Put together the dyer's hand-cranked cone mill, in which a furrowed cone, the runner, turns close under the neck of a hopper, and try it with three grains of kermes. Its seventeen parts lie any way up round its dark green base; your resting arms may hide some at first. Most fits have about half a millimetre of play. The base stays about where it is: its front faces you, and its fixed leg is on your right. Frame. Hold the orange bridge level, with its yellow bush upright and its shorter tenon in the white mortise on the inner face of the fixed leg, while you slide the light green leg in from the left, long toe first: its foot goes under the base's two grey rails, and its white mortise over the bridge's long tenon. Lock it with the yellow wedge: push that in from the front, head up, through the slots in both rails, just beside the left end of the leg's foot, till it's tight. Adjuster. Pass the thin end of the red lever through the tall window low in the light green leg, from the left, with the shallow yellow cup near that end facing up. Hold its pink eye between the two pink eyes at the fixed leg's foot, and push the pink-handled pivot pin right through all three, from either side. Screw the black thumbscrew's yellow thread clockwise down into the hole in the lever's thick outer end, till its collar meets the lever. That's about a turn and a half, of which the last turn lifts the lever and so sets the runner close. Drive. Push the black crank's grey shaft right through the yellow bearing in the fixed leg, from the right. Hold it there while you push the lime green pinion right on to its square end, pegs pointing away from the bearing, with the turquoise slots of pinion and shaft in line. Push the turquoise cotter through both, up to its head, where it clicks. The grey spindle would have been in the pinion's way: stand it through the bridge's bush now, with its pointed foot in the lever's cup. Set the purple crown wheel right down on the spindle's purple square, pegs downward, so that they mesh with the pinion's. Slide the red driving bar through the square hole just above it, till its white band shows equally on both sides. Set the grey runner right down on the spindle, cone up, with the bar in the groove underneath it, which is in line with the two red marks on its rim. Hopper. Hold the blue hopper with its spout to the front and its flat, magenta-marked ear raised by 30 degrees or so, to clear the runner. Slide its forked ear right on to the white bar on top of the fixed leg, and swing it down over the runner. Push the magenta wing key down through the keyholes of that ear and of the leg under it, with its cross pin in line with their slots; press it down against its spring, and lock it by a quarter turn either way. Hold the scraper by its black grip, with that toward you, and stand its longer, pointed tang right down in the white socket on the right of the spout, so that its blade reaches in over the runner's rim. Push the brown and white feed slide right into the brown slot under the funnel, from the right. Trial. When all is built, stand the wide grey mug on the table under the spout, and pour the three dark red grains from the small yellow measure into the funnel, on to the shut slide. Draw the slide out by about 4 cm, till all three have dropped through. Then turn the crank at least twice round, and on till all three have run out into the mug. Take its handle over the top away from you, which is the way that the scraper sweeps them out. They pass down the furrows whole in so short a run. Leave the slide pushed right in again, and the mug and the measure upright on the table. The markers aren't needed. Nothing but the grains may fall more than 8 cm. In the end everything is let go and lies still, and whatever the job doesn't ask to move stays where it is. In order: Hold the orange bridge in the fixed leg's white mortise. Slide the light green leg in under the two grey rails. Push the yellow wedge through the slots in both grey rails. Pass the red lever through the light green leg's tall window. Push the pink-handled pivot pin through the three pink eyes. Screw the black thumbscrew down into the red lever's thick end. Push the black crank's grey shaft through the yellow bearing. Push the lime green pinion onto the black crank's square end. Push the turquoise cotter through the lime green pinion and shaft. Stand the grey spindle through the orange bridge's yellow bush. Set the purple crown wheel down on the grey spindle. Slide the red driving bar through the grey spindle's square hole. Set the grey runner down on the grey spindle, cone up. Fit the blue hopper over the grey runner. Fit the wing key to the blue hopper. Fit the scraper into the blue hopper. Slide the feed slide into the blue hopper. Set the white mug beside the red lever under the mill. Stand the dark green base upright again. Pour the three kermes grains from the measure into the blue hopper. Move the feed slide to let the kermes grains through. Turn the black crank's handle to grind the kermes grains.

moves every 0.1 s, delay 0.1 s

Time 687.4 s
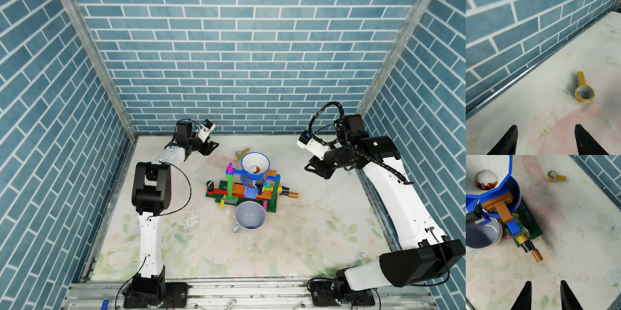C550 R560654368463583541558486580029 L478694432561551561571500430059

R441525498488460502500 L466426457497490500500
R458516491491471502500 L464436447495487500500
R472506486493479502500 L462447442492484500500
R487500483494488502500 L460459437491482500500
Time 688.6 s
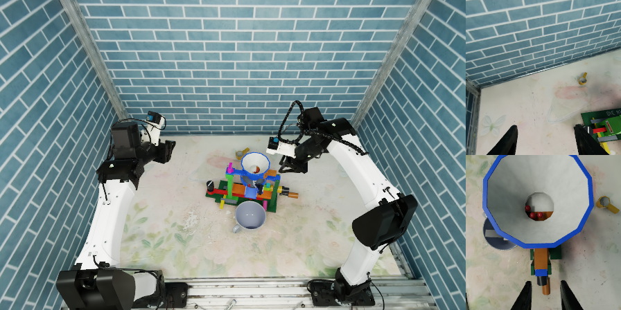C550 R540662370451586514519495598029 L444641379524548584596502472059

R499501498 L470521415492476497500
L472532417491475497500
L473538420491475496500
L476544428491477496500
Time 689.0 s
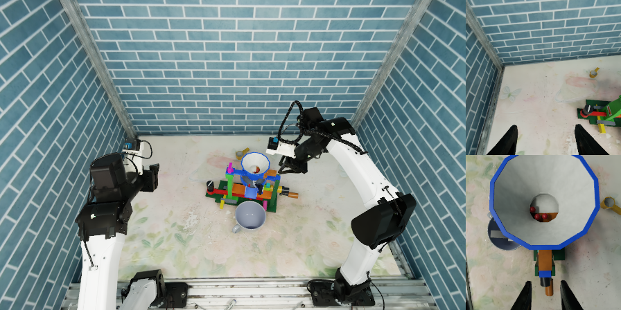C550 R540662369450586512518497598029 L436641353505547588600501494059

L478545435491478496500
L485539452492483497500
L489535467491487497500
L492528481492491498500
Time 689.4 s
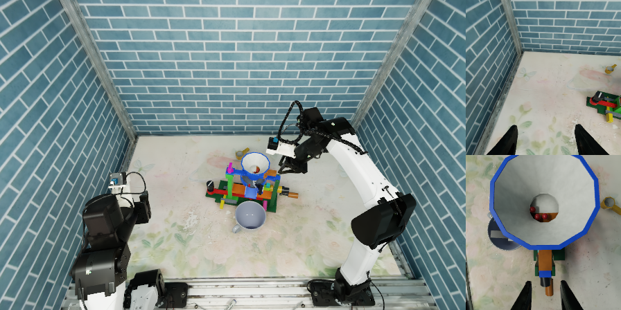C550 R540662369450586512518497598029 L430646335490546588599500512059

L495521489493495498500
L497518494494497498500
L499515496495498498500
L499515496495499499500
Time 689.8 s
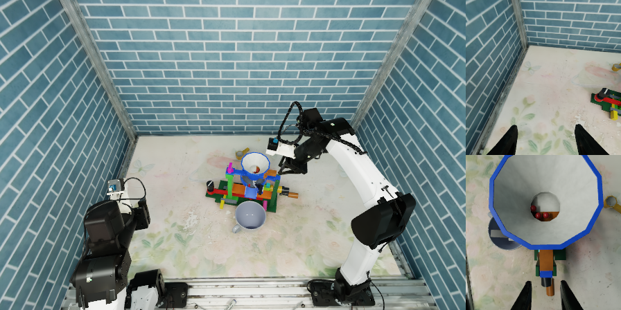C550 R540663369450586511518498598029 L429650331485549586598499518059

R501498501 L499515496495499499500
R501498501 L499512497496499499500
R500498501 L500507498
R501498501 L500503499
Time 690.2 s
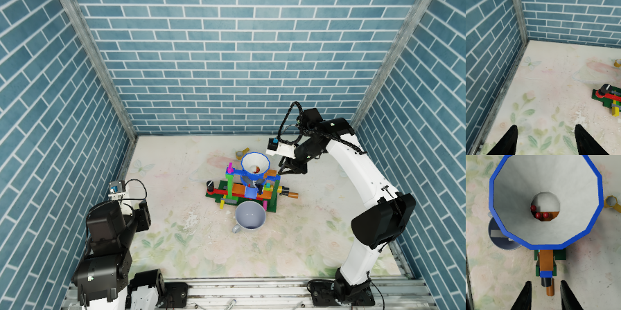C550 R540663369450586511518498598029 L429653331485552584598499518059

hold
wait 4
R500500501
R499502501
R496506501
